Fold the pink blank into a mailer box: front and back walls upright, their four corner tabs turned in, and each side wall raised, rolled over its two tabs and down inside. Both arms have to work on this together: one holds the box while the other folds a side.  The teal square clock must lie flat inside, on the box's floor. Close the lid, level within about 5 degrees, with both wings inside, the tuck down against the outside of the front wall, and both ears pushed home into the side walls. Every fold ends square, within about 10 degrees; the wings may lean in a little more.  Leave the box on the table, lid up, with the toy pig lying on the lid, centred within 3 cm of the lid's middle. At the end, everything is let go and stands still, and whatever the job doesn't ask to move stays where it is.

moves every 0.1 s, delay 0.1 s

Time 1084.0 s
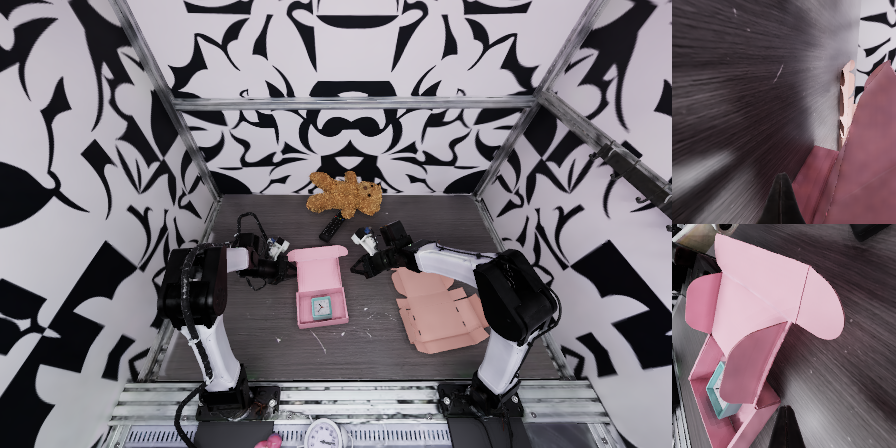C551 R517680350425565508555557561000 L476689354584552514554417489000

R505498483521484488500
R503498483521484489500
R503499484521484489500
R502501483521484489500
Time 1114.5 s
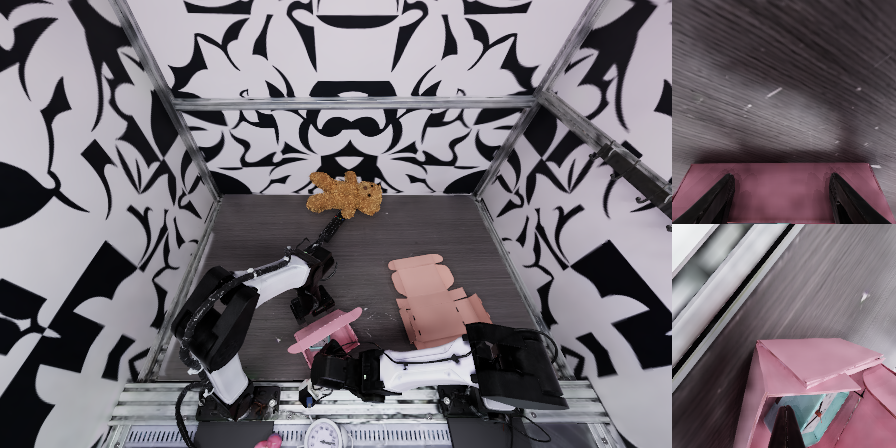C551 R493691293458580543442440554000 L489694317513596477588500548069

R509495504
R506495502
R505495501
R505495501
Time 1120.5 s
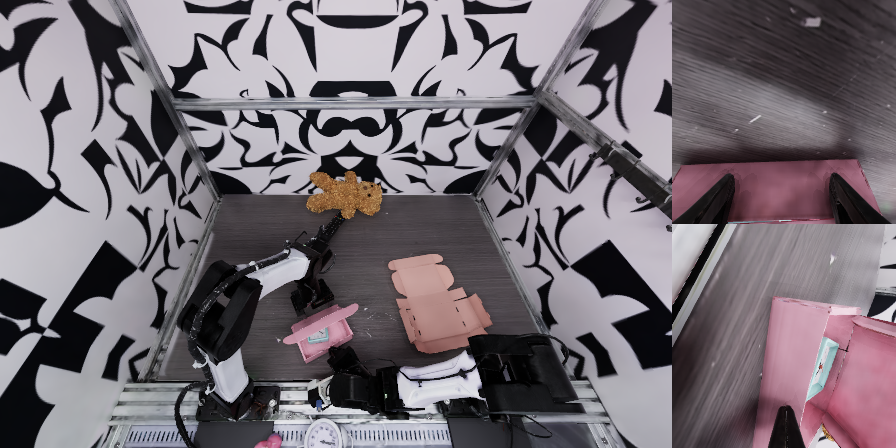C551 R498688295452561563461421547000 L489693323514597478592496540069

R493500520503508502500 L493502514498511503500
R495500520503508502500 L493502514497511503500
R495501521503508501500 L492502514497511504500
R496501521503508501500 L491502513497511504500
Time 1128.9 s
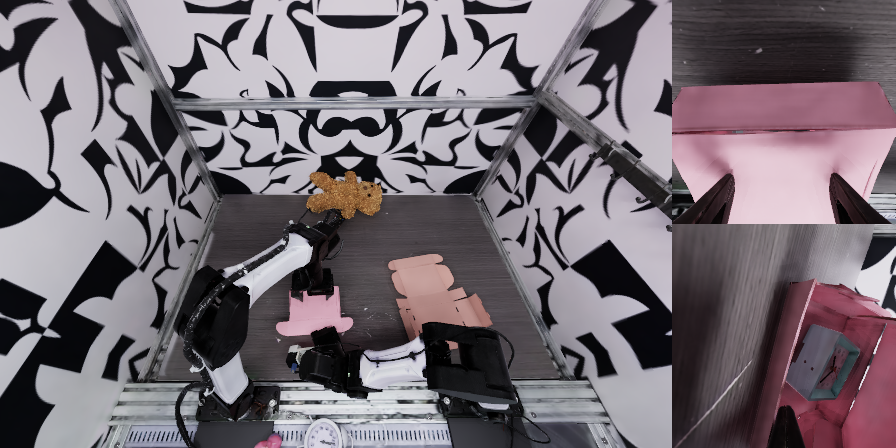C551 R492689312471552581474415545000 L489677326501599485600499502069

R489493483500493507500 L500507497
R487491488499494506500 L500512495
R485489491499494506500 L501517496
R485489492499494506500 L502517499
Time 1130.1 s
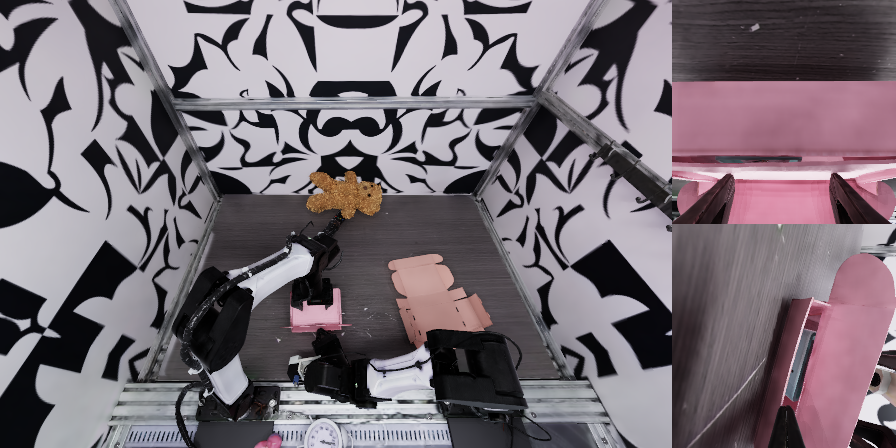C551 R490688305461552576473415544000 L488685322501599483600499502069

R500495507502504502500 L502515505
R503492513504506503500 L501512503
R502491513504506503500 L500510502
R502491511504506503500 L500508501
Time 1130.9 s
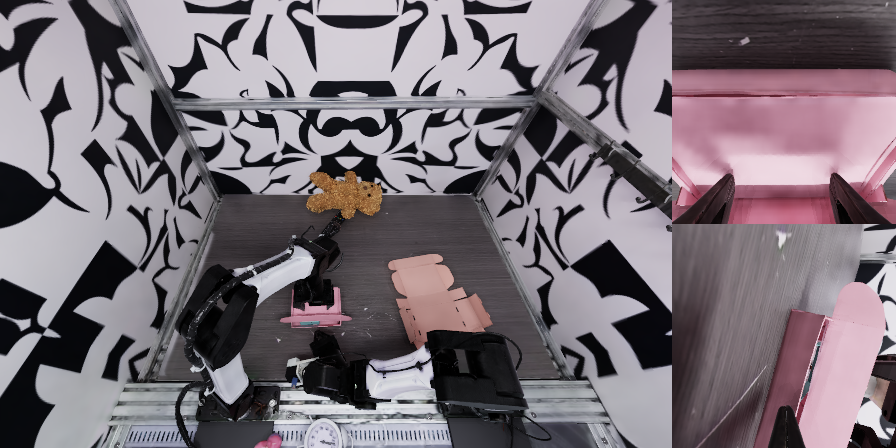C551 R489687306462550577474414543000 L489688323502599484600498502069

hold
hold
hold
hold
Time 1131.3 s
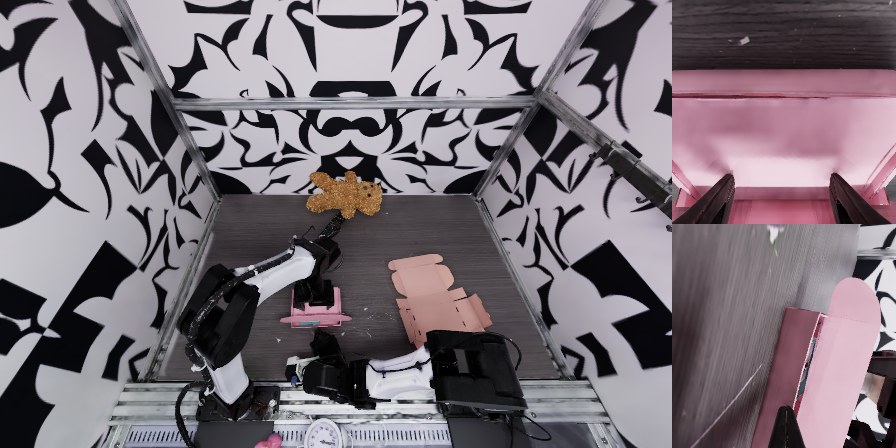C551 R489687306462550578476413543000 L489688323501599484600499501069

hold
R504501496499500499500 L499490500504507500495
R509501492498501499500 L499478499508513500495
R515502492497501498500 L498470496510520499492
R520503494496501497500 L497463494511524497492
R524504495495499496500 L494460491510526497492
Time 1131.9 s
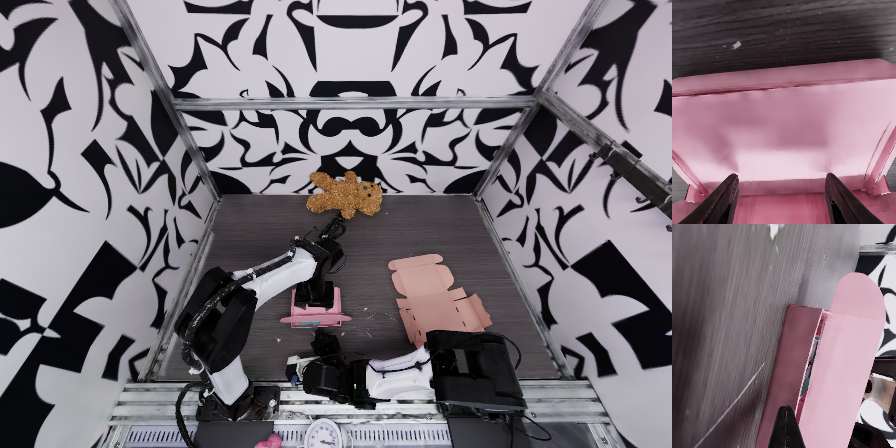C551 R490688306463551578477414545000 L489685323499599490599500489061

R524502496495498496500 L492465488508525498492
R519501497495497497500 L492474488505520499492
R512500496496497497500 L493483491503536500492
R509501497497498498500 L495489494502553500492
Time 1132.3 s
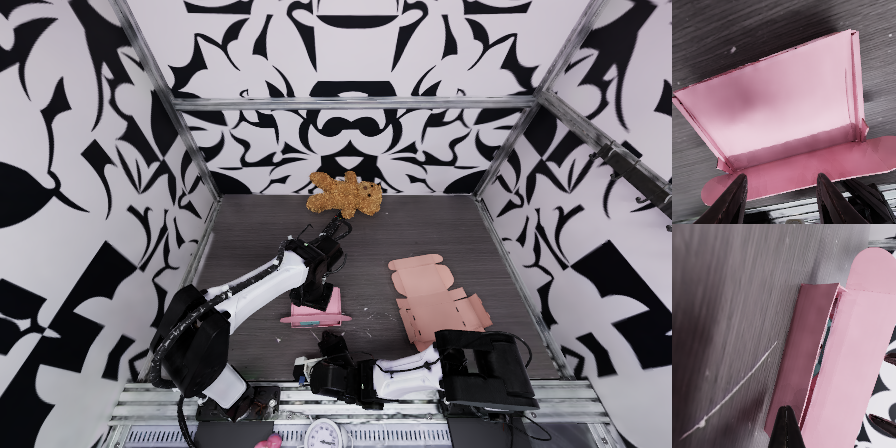C551 R495688305464553577476415547000 L488676320500600497593499463048

R508501496497498498500 L497492496502569499492
R508501496498498498500 L498492497502577498495
R508501496498498498500 L497492493502565498495
R508501496498498498500 L496493488502551498500
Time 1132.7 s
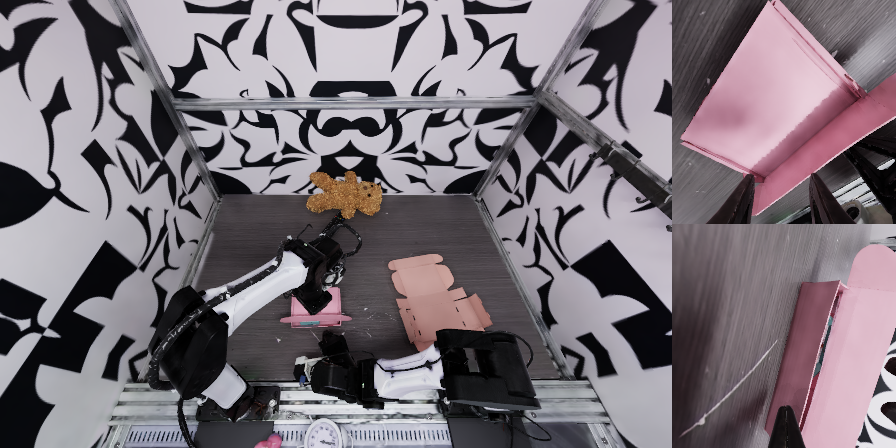C551 R496689305464554576475416548000 L487677318498600497552498415040

R506500497498498498500 L497492489502532498500
R503499497 L499490490502525497500
R501500498 L499490492503521496500
R501501499 L498492490502519496500
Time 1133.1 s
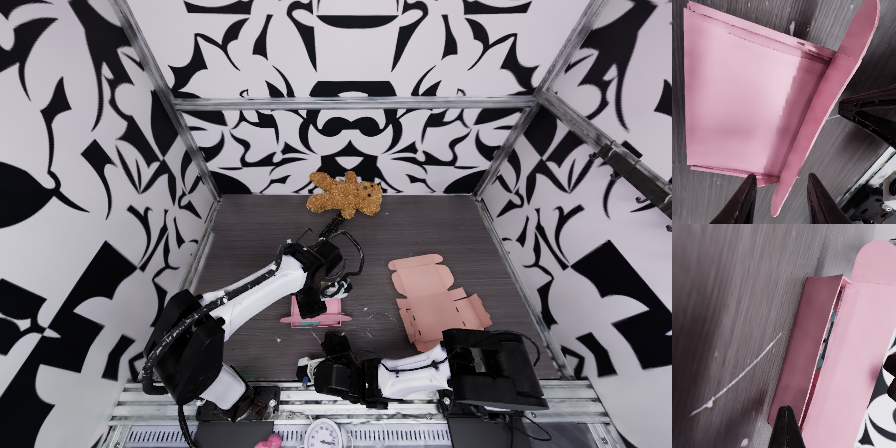C551 R497688305464555575474417549000 L486677315497600496527498404038

R501502500 L498492490502518496495
L500492491503518496495
L501492490503518496500
L501492493503513496500
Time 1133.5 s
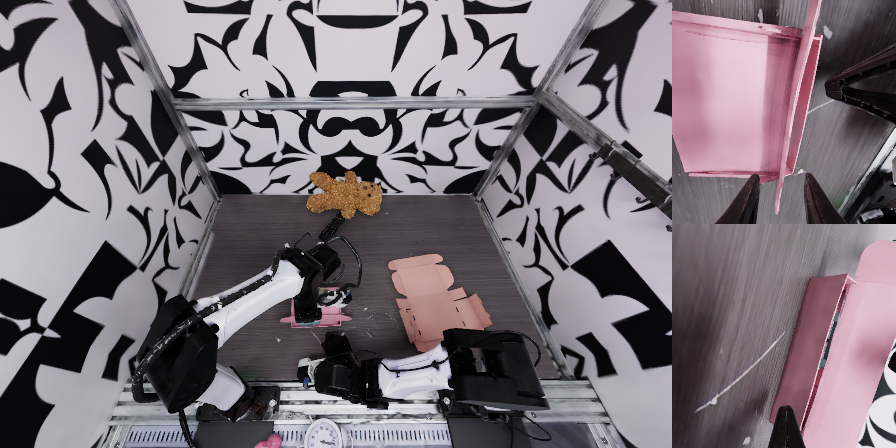C551 R497689304464556575473417549000 L484677312496600496510497401034

L502491497503508496500
L503491500503504496500
L503492500503503496500
L503492500503502496500
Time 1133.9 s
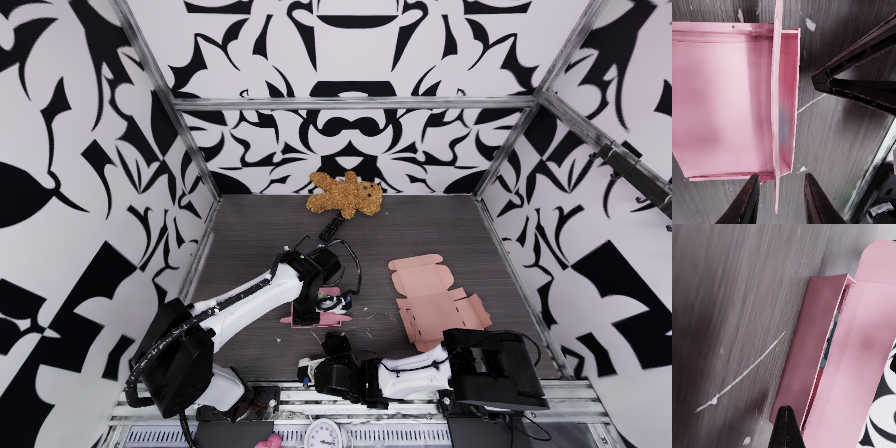C551 R497689304464556575473417549000 L484677310496600497502497400034

L503492500502501496500
L503492500502501496500
L502495500501500497500
L502498499
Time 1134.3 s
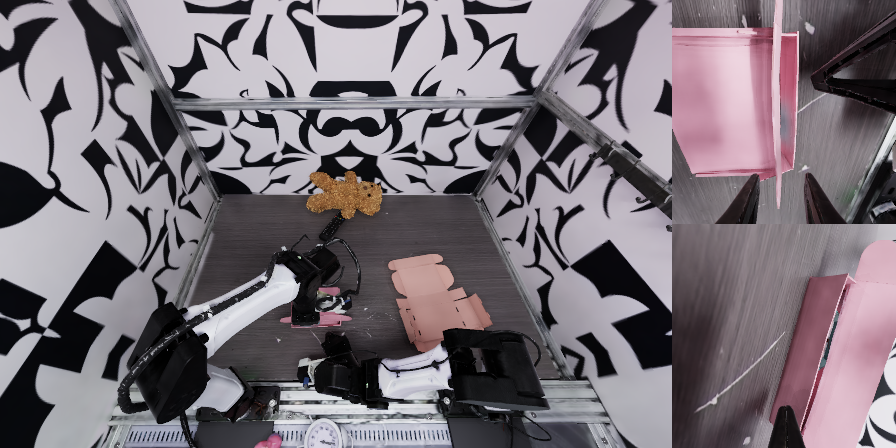C551 R497689304464556575473417549000 L484676310498600499501499400034

L502500499
hold
hold
hold
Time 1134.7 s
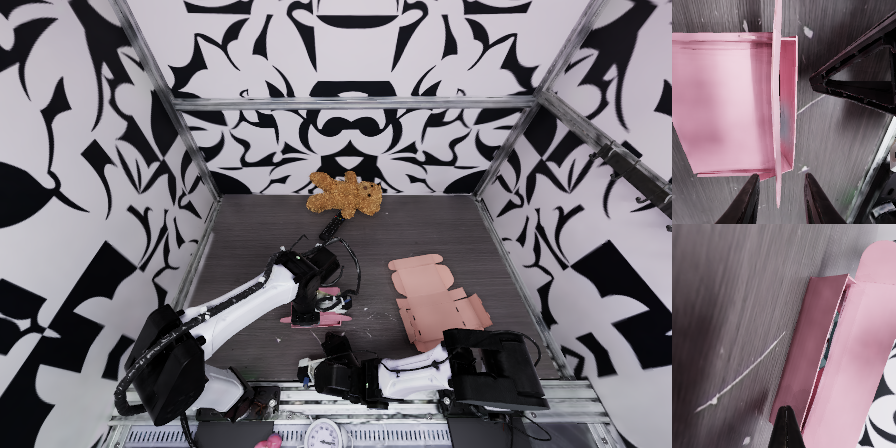C551 R497689304464556575473417549000 L484675310499600499501499400034

hold
hold
L500509503500500500495
L500517505500500500495
L500517504
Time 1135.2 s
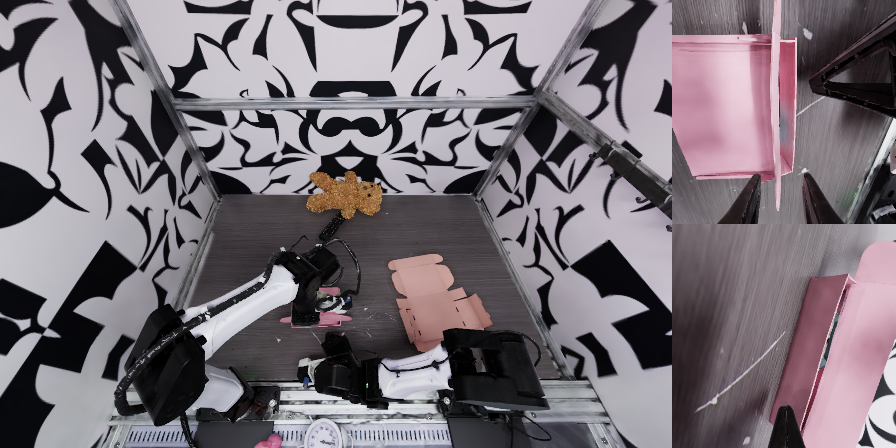C551 R497689304464556575473417549000 L485676310500600499501499400031

L501518504500500500495
L501517505500500500495
L501518504
L500515504
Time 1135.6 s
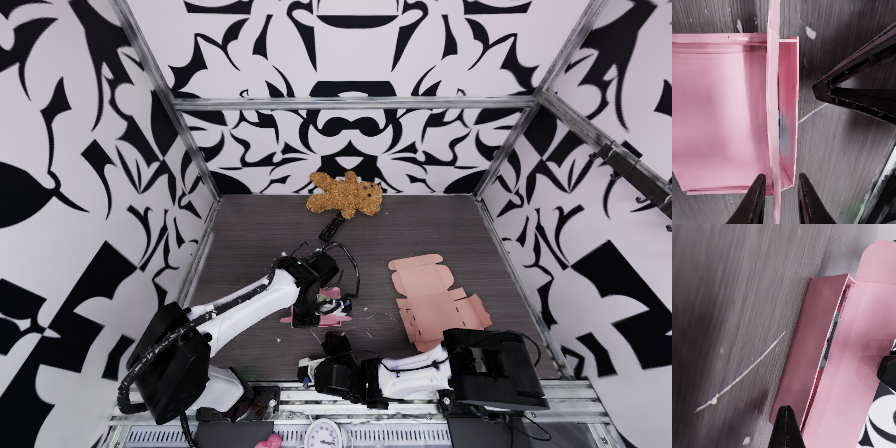C551 R497689305464556575473417549000 L485681310500600499500499400025

L500511504500500501495
L500507503500500501495
L499505503499500501495
L499505502499500501495
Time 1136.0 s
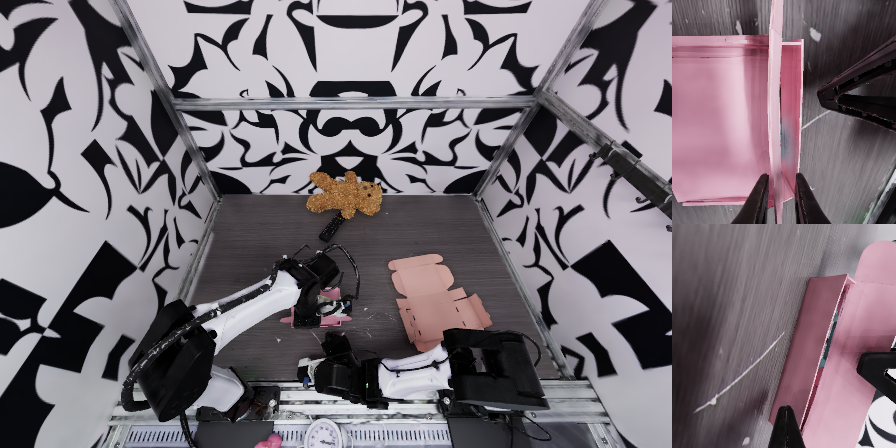C551 R497689305464556575473417549000 L485683311501600500500500400020

L498505501
L498505501
L498504501
L498503501
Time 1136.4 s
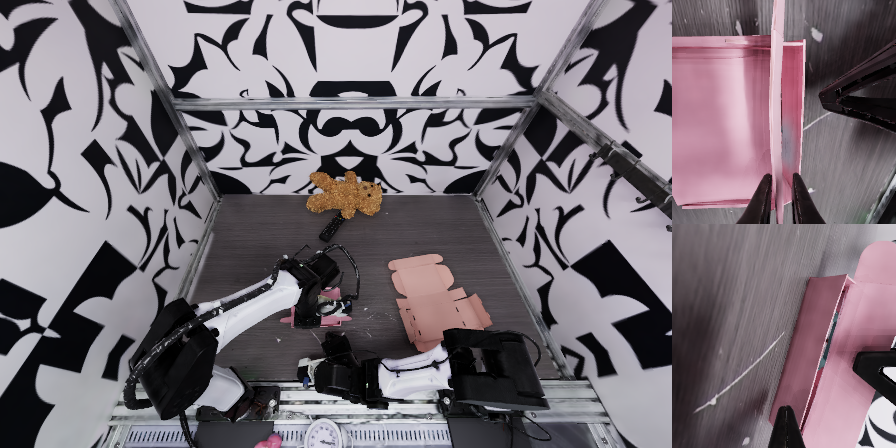C551 R497689305464556575473417549000 L485684311500600499500499400016

hold
L499500500500500500495
L500500500500500500495
L500500500500500500495
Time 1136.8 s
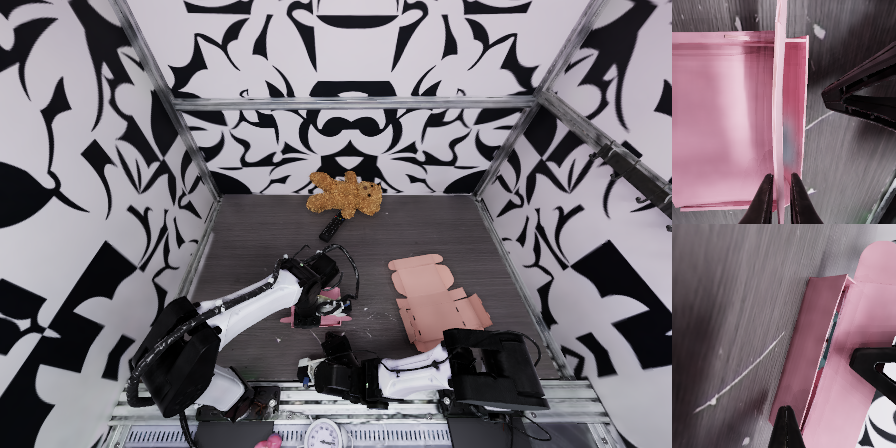C551 R497689305464556575473417549000 L485684311500600499500499400013

hold
hold
hold
hold
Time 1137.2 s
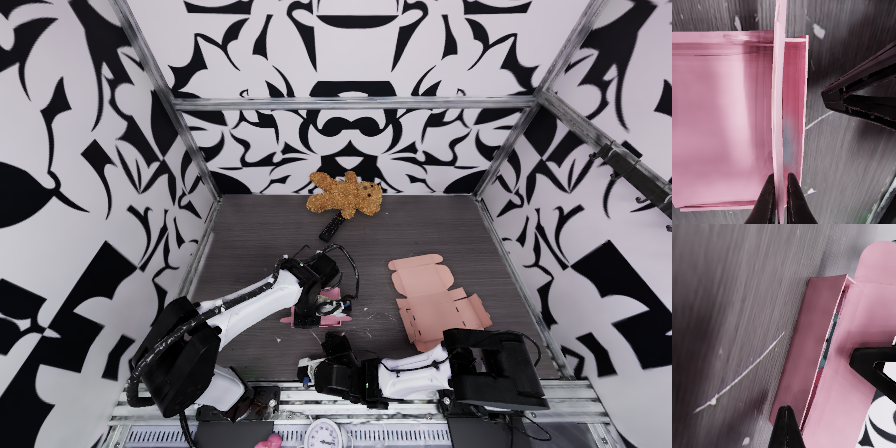C551 R497689305464556575473417549000 L485684311500600499500499400010

hold
L500500500500500500495
L500500500500500500495
L500500500500500500495
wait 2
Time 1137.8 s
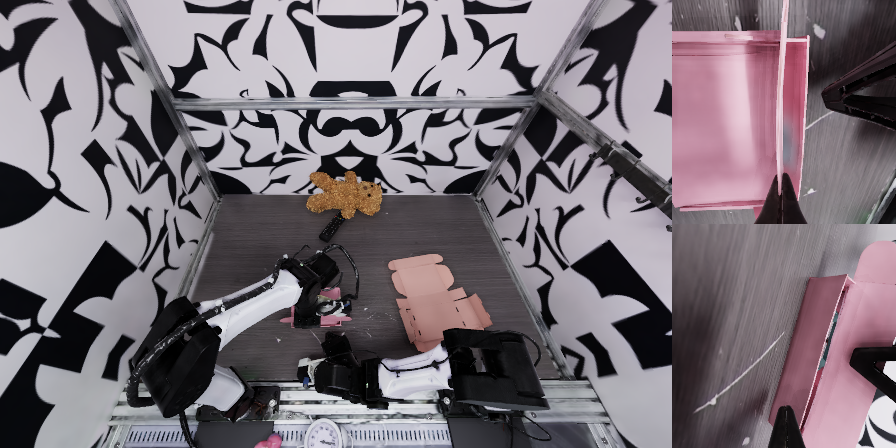C551 R497689305464556575473417549000 L485684311500600499500499400001

hold
hold
L500500500500500501508
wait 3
L500496500
L500493500
L500490500
L500487501
L500488501
L500491500
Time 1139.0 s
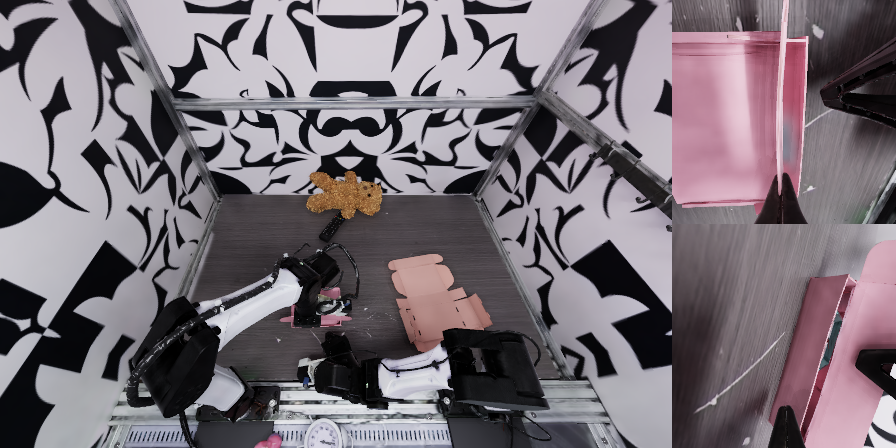C551 R497689305464556575473417549000 L485683311500600499500499400001

L500493500
L500493500
L500493500
L500493501
L500494501
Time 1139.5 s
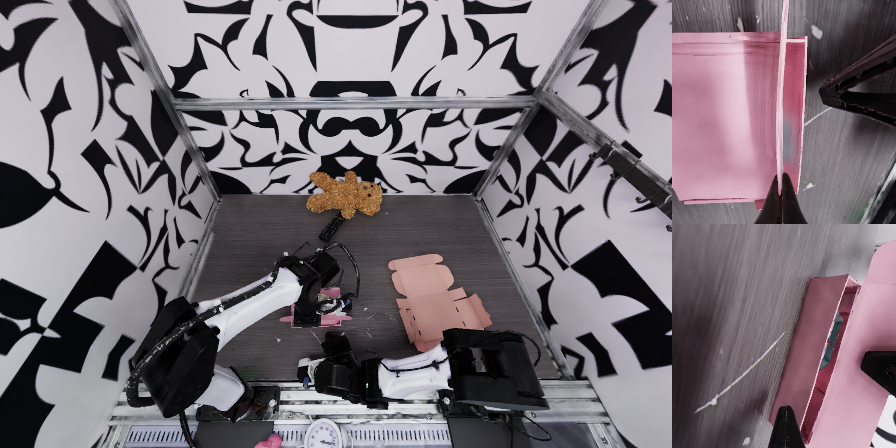C551 R497689305464556575473417549000 L485682311499600499500499400001

L499496501
L499497500
L499498501
L500498501
L500498501
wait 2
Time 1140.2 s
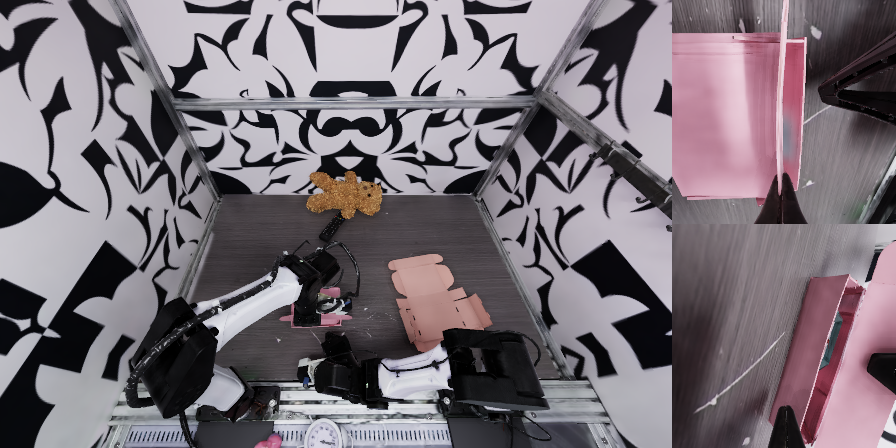C551 R497689305464556575473417549000 L485681311499600499500499400001

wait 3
R500500505
R500500511
R499500510
R498501509
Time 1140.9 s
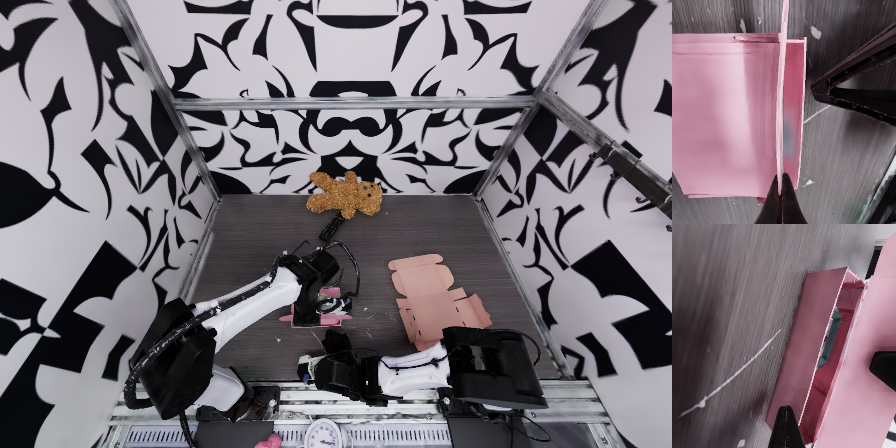C551 R498688308466555576474417549000 L485681311500600499500499400001

R497501506
R496501504499497500500
R496501505
R496501505498497500500
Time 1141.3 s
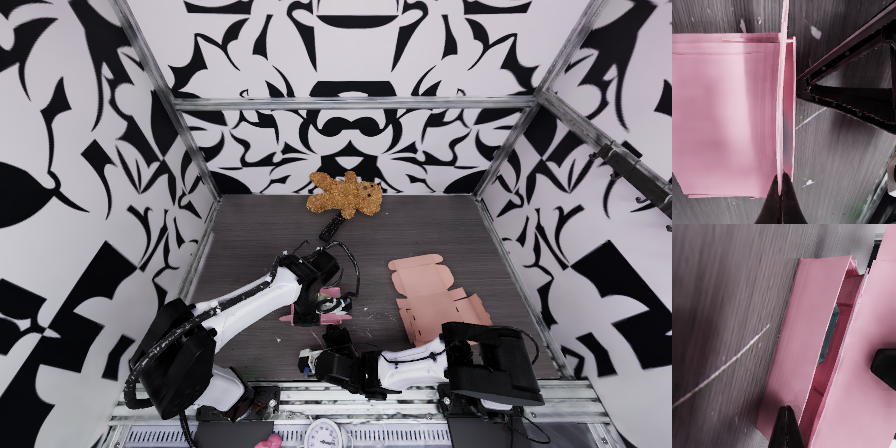C551 R498688310466555576474416548000 L485681311500600499500499400001

R496501503498497500500
R496501504498497500500
R495500504498497501500
R495500504498498501500
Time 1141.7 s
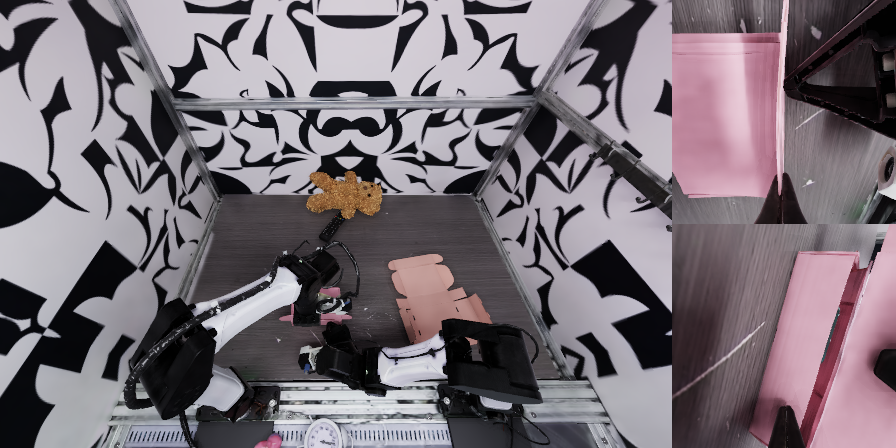C551 R498688312466555576473417549000 L485681311499600499500499400001

R496500502
R496500500
R496500500
R496500500
R496500500
R496500500
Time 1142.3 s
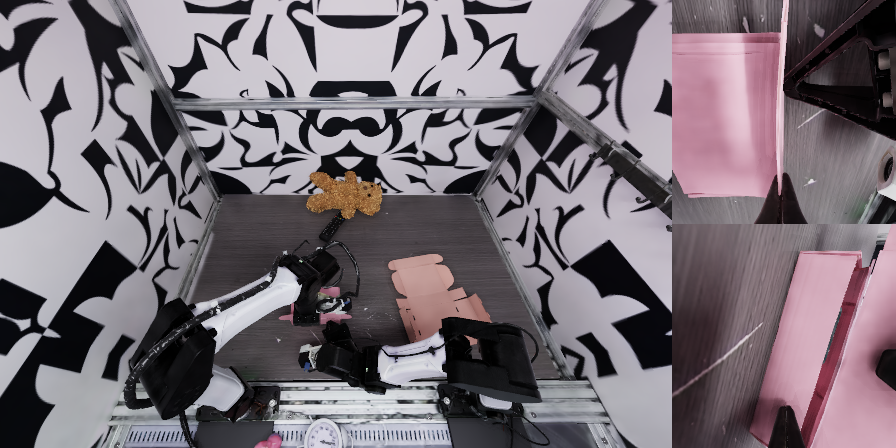C551 R498689313465556575473417549000 L485681312499600500500500400001

R497499500
R498499500
R498498500
R499498500
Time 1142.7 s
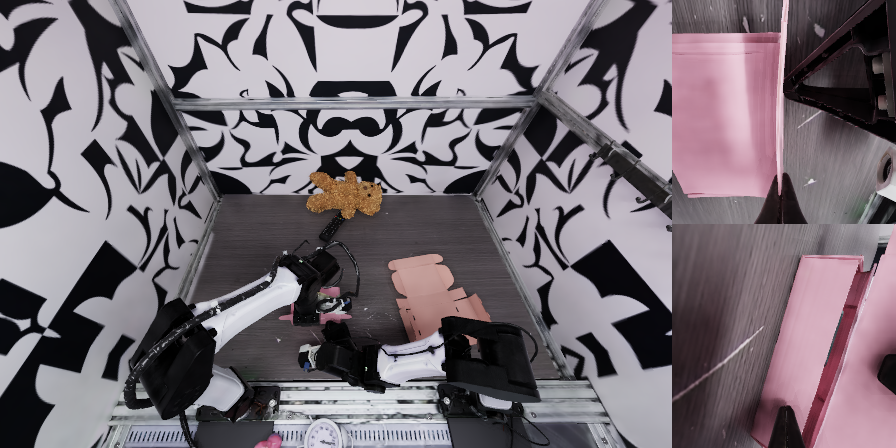C551 R497689313465557575473418550000 L485681312499600500500500400001

R499498500
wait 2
L501503499
L501507499
L501510499
L500513499
L500512499499500499514
L500510499499500500509
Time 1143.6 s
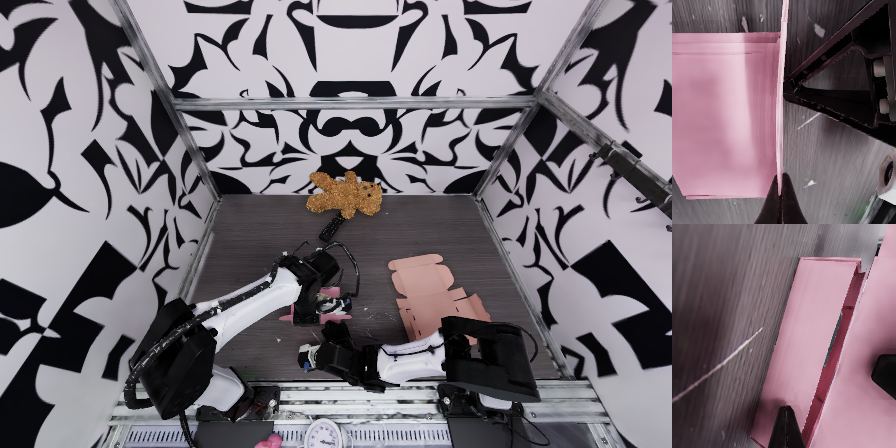C551 R497689313464557574473418550000 L485682311499600500500500400006

L501508500499500500505
L500508501
L500508501
L500508501
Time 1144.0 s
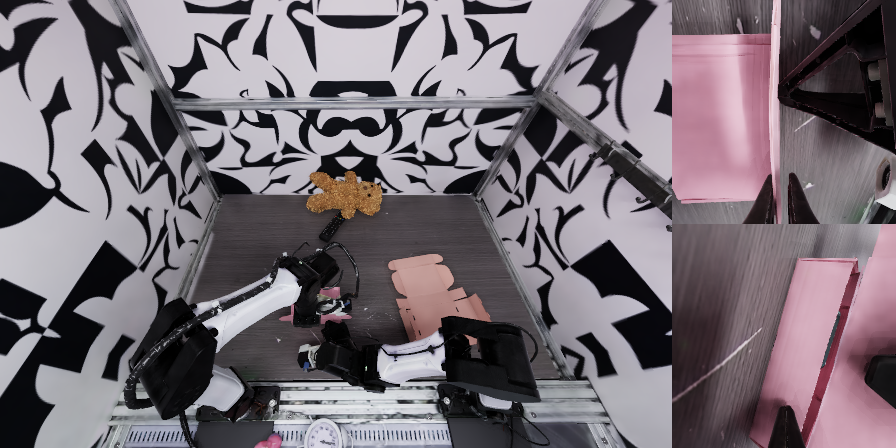C551 R497689313464556574473418550000 L485682311500600499500499400011

L500507501
L499505501500500501510
L500503501500500500510
L499501501501500500506
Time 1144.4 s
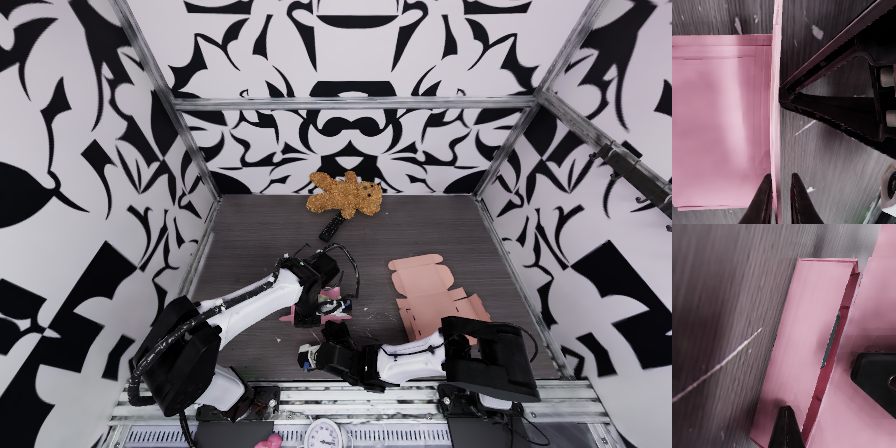C551 R497689313464556574473418550000 L485684311500600499500499400018

hold
hold
hold
R500500499 L500488501500500500505
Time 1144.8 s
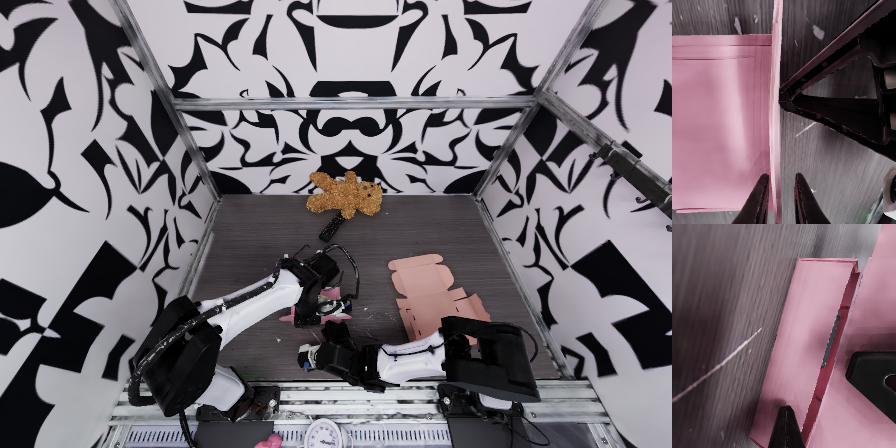C551 R497689313464556574473418550000 L485684311500600499500499400020

R500500498 L501477501500500501505
L502472502500493501505
L503471504500487502500
L501475502499480503500
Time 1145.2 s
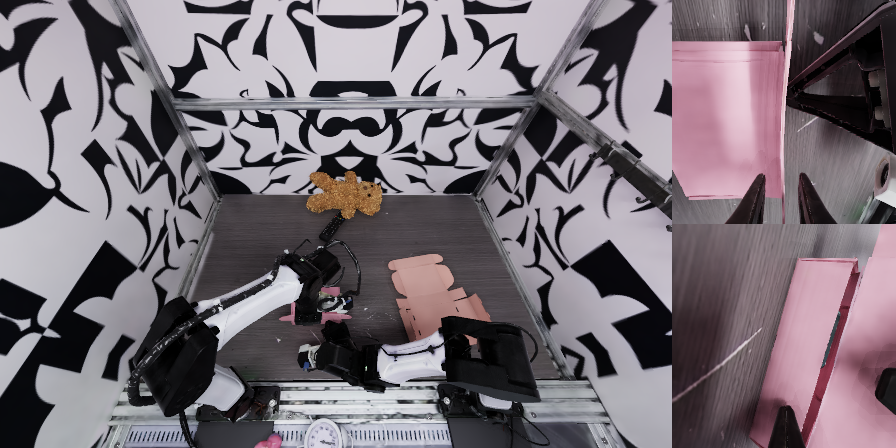C551 R497689313464556574473418550000 L486679313500600499504499400027

L499478501499476505500
L498485500498458504518
L497492498499442504518
L497495497499429503509
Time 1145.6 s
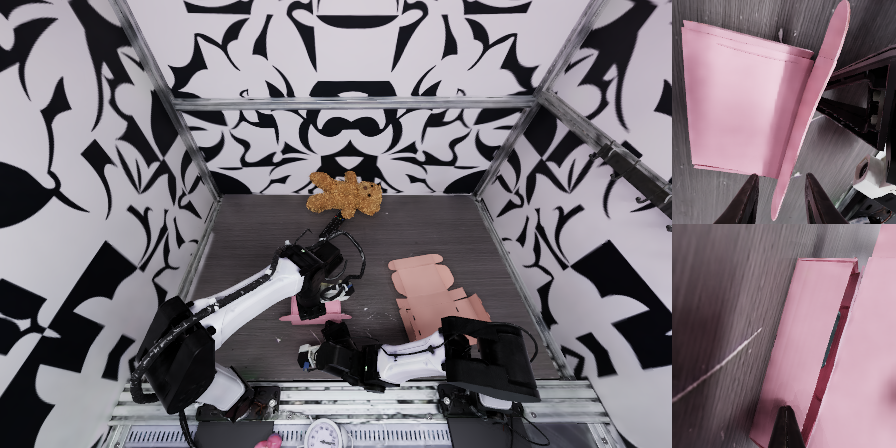C551 R497689313464556574473418550000 L487674314499600499530499404039

L499496498500422503500
L501497502498434503511
L503498505496448502511
L504498508494460502518
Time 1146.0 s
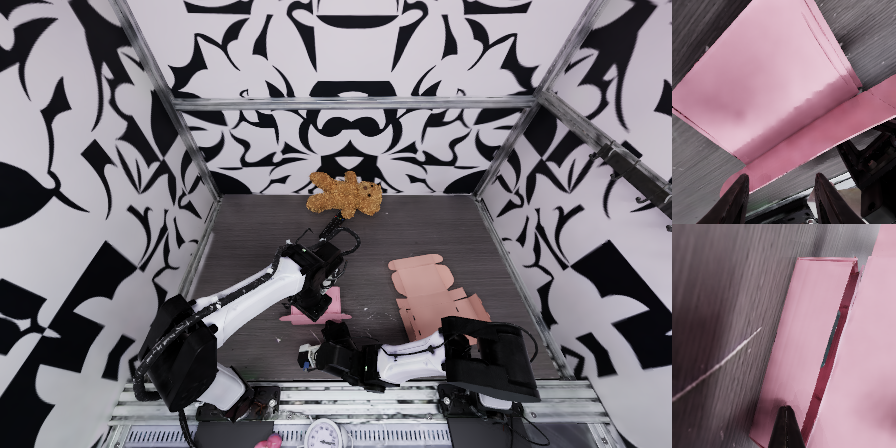C551 R497689313464556575473417550000 L487675315497600496581500442051

L504498508493466501512
L503501506493468501510
L502505502494469501500
L502509498494470501500
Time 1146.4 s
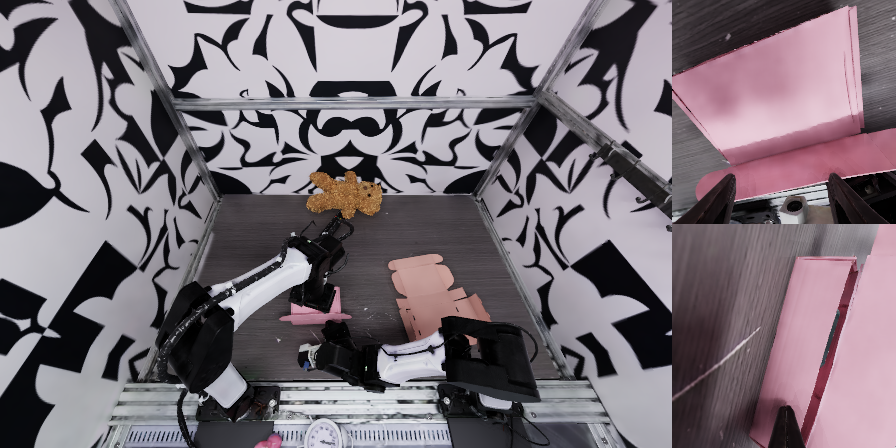C551 R497689313465556575474417550000 L489676318498600491596499471068

L502512497494470500500
L501510492495478500500
L500507488496486501500
L501502486498492501500
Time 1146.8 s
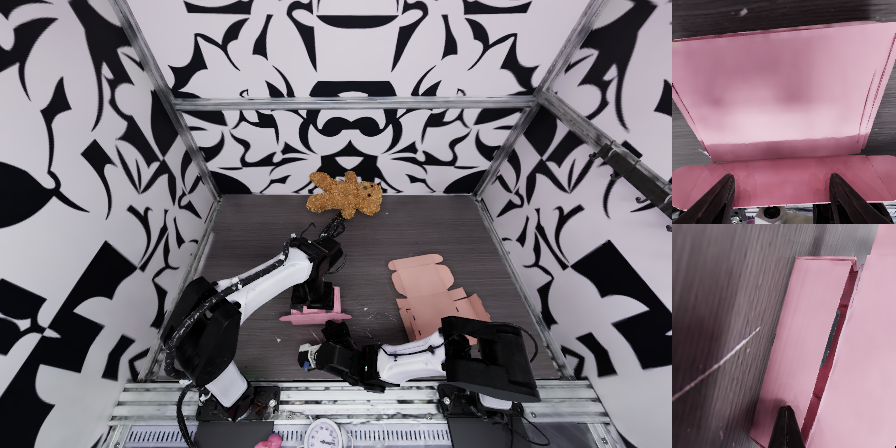C551 R497689313465556575474417550000 L489680317500599485600499496069

L501499485499495500500
L501498484
L502496484
L502496485
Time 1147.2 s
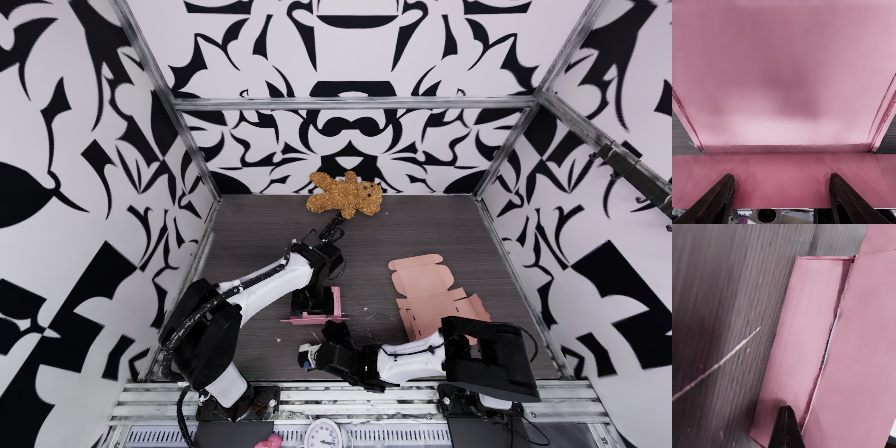C551 R497689313465556575474417550000 L488682314500599484600500499069

L502498485
R505499487499497499500 L501497489
R510498474497494498500 L500496493
R516496466496490498500 L500499491
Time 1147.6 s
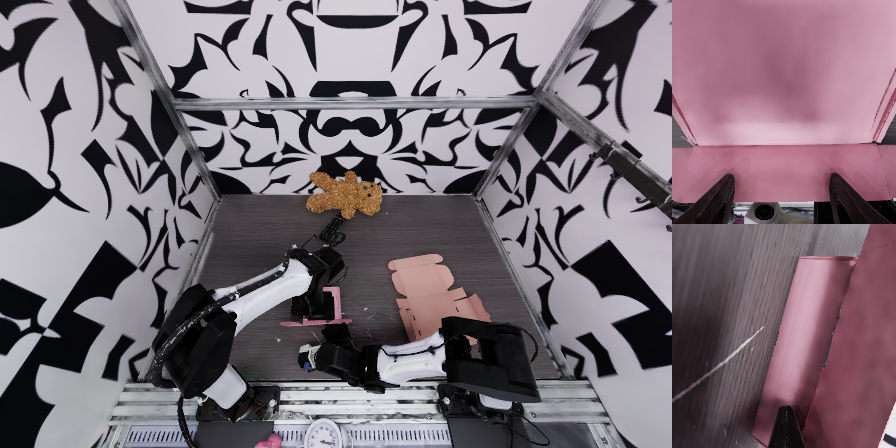C551 R497688310463557574472418550000 L489682311500599485600499500069

R521498466494489496500 L500501489
R518503477495492496500 L500501490
R518505484494489495500 L501501492
R520506488493487493500 L501501493
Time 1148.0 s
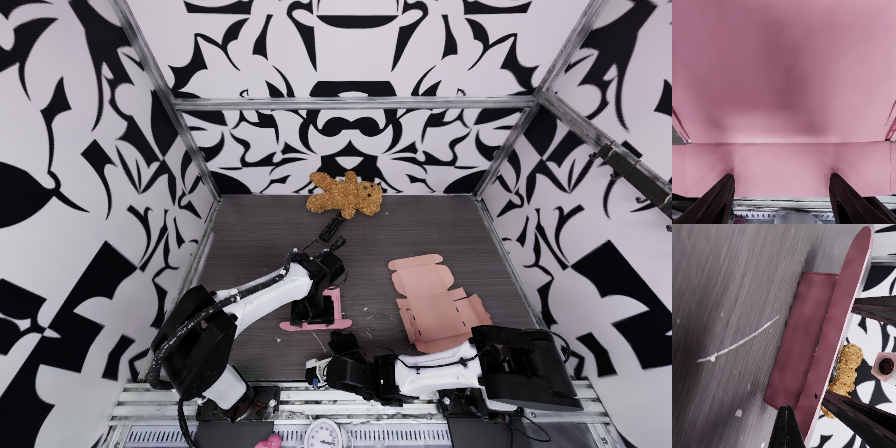C551 R501684303458558570469419549000 L489684309500599484600500500069

R522504489493485492500 L501501493
R514503492494488494500 L501499494
R512506492495489494500 L502498496
R513510492495489493500 L501498496
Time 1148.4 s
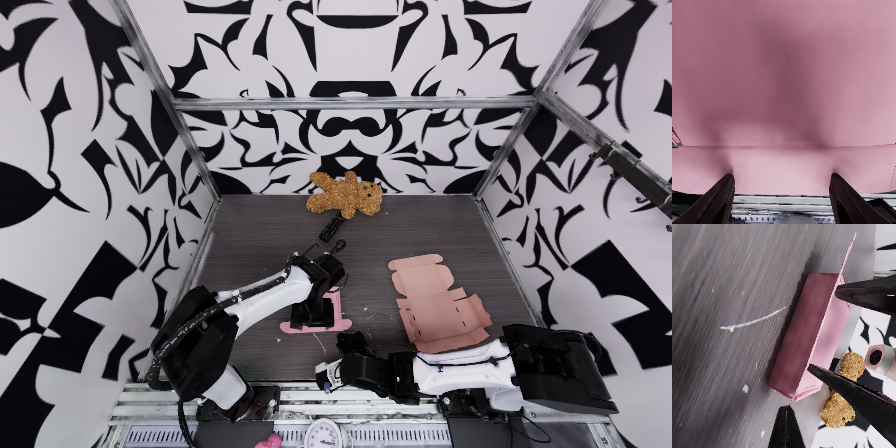C551 R505681301453562563463422550000 L489686308500599484600500500069

R515511492495489492500 L501499495
R514507493496489494500 L501499495
R512507493496489494500 L501499495
R513508492496489494500 L501499496
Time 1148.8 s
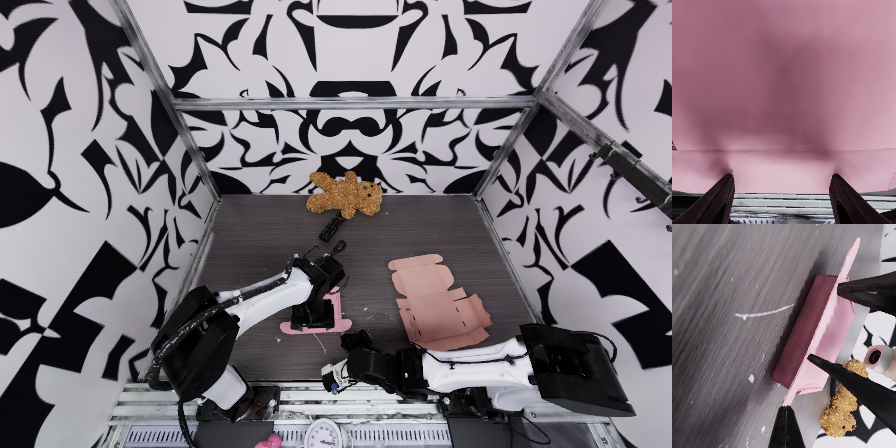C551 R508681301451565558457424549000 L489687308500599484600500500069

R511509493496491494500 L500499495
R509510493497492495500 L500498496
R507512494497494495500 L500496496
R506512494498495495500 L501495496
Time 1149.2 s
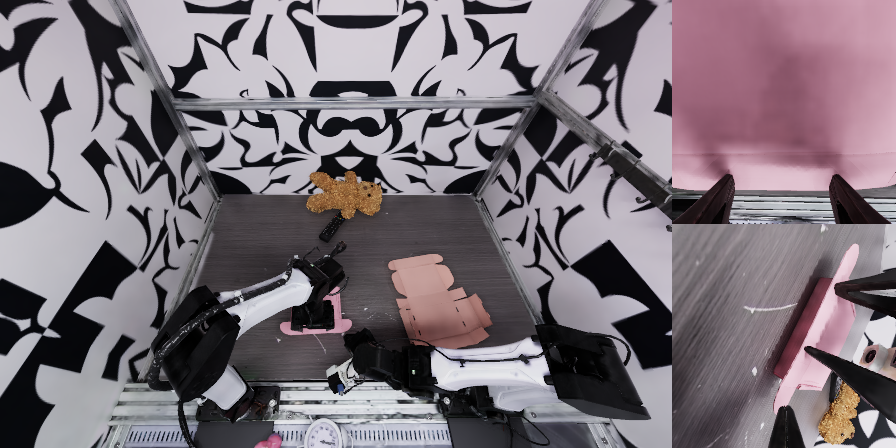C551 R510680300449567554454426548000 L489688308500599484600500500069

R506511495498496496500 L501495496
R505510496498496497500 L501495496
R504508497498497497500 L500496497
R502505498 L499497498
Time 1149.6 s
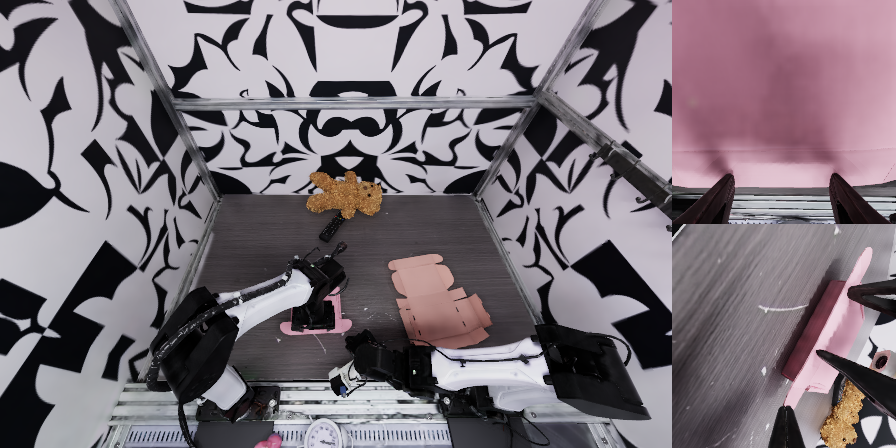C551 R511682299450570551450428548000 L489687307501599485600499500069

R500501498 L499499498
L499500498
L498500498
L498500498
